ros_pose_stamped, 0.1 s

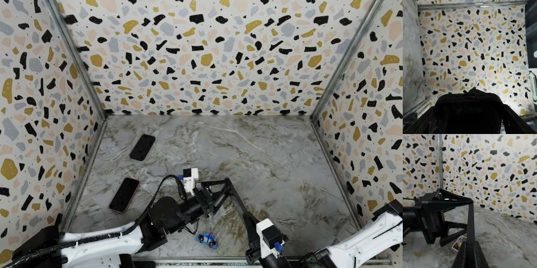R 72 -68 315, 91 41 1, 40 -91 11, 9. L 167 -18 287, 48 -87 12, -10 8 99, 74. Camera -138 62 889, 65 -1 -76, 0 -100 1
right_pose: {position: {x: 0.0719, y: -0.0681, z: 0.3147}, orientation: {x: -0.677, y: -0.184, z: -0.704, w: 0.109}}
right_gripper: {position: 0.0087}
left_pose: {position: {x: 0.1665, y: -0.0176, z: 0.2873}, orientation: {x: 0.645, y: 0.152, z: 0.205, w: 0.720}}
left_gripper: {position: 0.0740}

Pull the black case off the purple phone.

right_pose: {position: {x: 0.0622, y: -0.0596, z: 0.3068}, orientation: {x: -0.676, y: -0.194, z: -0.697, w: 0.142}}
right_gripper: {position: 0.0000}
left_pose: {position: {x: 0.1703, y: -0.0235, z: 0.2827}, orientation: {x: 0.657, y: 0.153, z: 0.199, w: 0.711}}
left_gripper: {position: 0.0635}
